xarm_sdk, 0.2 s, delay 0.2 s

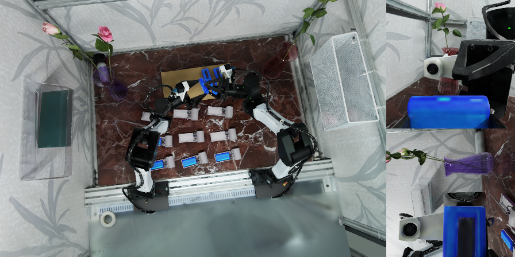R 420 -24 221, 26 96 -9, -8 -7 -99, 55. L 425 5 208, 33 -93 16, -94 -31 10, 68. Camera 108 72 1103, 16 -2 -99, -11 -99 0
right.set_servo_cartesian([420.4, -24.4, 221.3, -95.0, 3.5, -15.2])
right.set_gripper_position(497)
left.set_servo_cartesian([425.3, 4.6, 207.6, 33.6, -79.1, 75.2])
left.set_gripper_position(612)

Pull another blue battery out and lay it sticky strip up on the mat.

right.set_servo_cartesian([422.6, -21.1, 210.8, -95.3, 4.7, -14.9])
right.set_gripper_position(0)
left.set_servo_cartesian([425.4, 4.3, 206.0, 35.3, -79.2, 73.4])
left.set_gripper_position(496)
